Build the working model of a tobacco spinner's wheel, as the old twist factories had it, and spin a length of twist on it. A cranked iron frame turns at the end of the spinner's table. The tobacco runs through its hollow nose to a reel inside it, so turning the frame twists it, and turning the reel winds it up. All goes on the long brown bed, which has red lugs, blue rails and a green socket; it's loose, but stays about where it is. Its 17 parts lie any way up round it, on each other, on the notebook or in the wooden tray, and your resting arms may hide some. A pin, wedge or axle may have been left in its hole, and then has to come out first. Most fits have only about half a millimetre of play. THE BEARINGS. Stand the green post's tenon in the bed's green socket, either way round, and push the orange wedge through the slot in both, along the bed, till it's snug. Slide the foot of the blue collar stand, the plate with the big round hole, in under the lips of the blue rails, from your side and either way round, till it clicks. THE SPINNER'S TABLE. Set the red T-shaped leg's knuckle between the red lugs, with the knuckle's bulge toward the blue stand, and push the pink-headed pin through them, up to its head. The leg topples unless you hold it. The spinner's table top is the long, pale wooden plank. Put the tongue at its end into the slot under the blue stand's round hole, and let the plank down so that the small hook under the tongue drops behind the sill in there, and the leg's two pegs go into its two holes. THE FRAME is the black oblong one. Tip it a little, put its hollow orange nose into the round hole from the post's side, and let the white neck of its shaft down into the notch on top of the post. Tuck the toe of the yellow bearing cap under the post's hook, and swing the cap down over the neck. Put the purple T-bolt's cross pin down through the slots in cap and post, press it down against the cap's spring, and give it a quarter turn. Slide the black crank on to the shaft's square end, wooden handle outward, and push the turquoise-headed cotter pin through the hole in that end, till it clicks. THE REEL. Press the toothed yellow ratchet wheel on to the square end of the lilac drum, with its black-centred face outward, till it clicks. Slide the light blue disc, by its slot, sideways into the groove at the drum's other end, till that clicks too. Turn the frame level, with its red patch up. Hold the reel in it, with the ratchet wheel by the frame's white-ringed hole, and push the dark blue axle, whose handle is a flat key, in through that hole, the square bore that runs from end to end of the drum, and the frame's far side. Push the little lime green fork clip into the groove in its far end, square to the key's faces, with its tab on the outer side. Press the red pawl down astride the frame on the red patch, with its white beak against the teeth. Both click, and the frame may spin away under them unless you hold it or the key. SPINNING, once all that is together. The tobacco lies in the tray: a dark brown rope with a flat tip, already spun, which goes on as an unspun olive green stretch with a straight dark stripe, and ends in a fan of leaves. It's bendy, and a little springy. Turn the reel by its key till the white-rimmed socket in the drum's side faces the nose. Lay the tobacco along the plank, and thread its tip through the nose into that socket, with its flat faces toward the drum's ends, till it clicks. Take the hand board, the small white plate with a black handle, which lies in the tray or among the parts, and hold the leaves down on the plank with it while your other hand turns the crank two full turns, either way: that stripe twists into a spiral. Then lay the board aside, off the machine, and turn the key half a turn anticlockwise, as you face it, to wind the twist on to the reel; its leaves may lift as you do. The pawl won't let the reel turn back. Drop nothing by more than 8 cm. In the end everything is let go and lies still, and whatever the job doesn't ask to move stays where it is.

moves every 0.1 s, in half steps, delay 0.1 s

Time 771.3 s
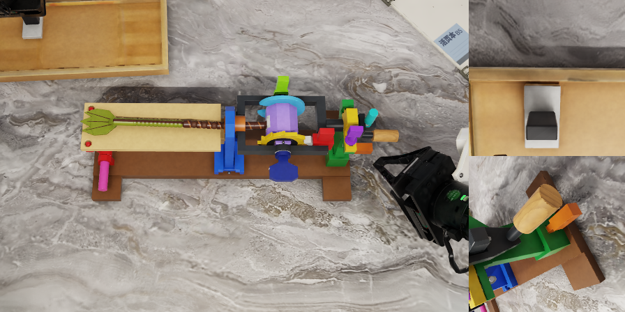C569 R556685316450567556549575455051 L428692384499595532600499506043

R500490527505496549500 L503512496
R503488528505498549500 L503512496
R506488529505500549500 L501508497
R507488526505500549500 L501504497
R507488526505500549500
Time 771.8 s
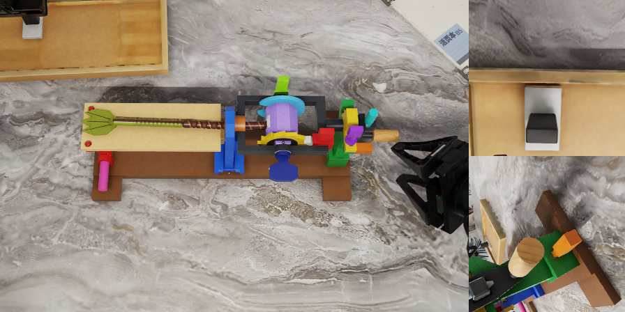C569 R561688322439554557524582448051 L428694383498595530600500506043

R509486527507500548500
R511486526507502548500
R502480517509498536500
R493476508510494524500
R487474502512492514500
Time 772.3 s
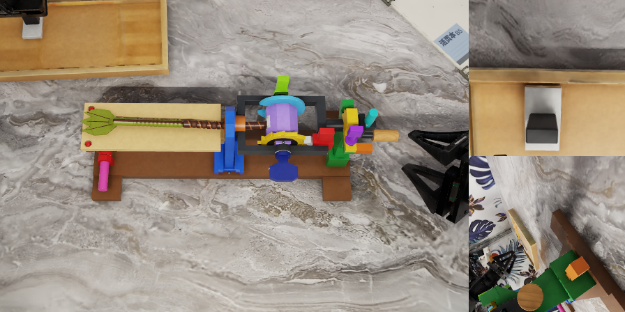C569 R564690326433542561503584446051 L428694383498595530600500506043

R487480497510492511500
R488484495507492510500
R488488495506492508500
R490492494504494507500
R493496495503496505500
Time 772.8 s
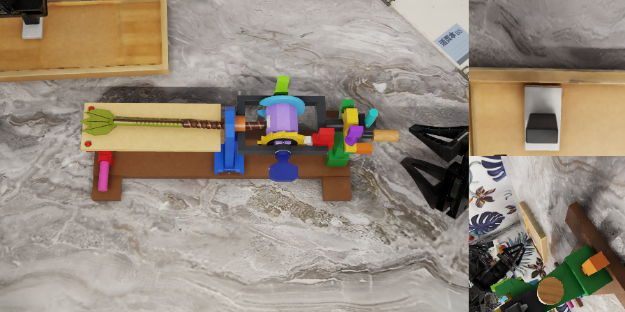C569 R563687327429536561501586449051 L428694383498595530600500506043

R495500496
hold
hold
hold
hold
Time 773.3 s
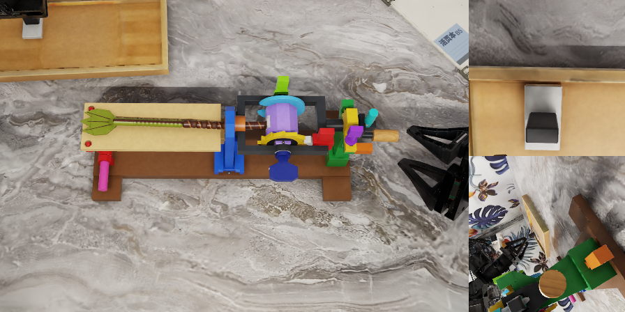C569 R562687326428535560500587450051 L428694383498595530600500506043

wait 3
R491506509499500498487 L497516508496502500500
R483510515499500498487 L496532513491502500500
R481512519499502498492 L495540516487502500500
R478512523 L497546511487502500500
R484510526 L498540501489502501500
